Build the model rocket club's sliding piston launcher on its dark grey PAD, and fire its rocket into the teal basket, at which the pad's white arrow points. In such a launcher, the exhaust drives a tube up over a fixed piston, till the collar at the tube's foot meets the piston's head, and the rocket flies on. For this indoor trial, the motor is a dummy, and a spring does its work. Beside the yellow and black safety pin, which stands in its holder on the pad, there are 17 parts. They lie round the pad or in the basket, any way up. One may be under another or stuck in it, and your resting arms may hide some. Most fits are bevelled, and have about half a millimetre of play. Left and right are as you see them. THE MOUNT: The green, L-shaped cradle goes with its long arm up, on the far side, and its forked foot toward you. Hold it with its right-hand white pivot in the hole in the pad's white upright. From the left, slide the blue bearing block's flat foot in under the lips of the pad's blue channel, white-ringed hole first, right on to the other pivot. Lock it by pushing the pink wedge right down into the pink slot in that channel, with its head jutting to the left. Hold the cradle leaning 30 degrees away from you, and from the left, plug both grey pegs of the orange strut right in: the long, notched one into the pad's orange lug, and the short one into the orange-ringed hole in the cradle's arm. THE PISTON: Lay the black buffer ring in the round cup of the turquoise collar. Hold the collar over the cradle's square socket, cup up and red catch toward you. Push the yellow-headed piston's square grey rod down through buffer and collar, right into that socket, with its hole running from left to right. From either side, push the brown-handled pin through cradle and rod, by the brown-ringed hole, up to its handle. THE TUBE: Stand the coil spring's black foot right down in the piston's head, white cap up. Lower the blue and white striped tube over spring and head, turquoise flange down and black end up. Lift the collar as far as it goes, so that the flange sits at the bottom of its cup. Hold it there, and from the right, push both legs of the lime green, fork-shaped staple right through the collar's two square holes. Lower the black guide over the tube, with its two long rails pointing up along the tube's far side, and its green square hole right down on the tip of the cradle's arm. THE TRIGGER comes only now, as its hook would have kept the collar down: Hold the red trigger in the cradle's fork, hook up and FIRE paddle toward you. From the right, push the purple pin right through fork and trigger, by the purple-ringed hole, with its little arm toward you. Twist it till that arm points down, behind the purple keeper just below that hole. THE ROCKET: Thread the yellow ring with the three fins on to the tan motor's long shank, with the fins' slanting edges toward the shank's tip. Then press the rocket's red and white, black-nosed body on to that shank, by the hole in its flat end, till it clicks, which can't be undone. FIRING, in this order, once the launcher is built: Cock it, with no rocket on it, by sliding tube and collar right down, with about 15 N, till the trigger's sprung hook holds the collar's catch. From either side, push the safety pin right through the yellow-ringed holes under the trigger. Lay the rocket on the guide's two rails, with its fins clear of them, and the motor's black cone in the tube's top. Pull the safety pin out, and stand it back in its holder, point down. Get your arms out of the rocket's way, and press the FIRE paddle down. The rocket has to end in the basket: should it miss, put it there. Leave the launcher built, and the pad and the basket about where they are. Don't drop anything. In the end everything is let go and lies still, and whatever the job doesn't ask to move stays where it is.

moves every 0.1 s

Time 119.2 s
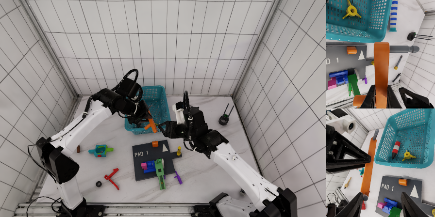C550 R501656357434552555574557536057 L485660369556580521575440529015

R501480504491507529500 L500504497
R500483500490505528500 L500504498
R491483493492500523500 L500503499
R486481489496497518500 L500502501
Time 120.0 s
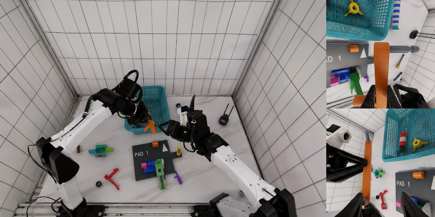C550 R500659356426546550560578517057 L484660368555581519576442529015

R486485488502494507500 L502501503
R486487488502494507500 L502500503
R488487490502495506500 L501500503
R491486493503496506500 L500501502
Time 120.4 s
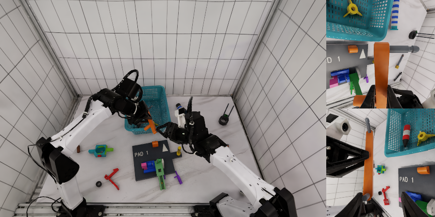C550 R498660354424546546558580516057 L485660368556581520576441528015

R493484496504497505500
R494484497505497505500
R495484498505498505500
R495484498505498505500
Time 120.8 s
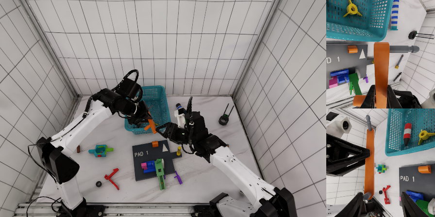C550 R497660353423546545557580516057 L485660368556581520575441529015

R495484498505498505500
R495485498505498504500
R497487498504499503500
R499490499503499502500
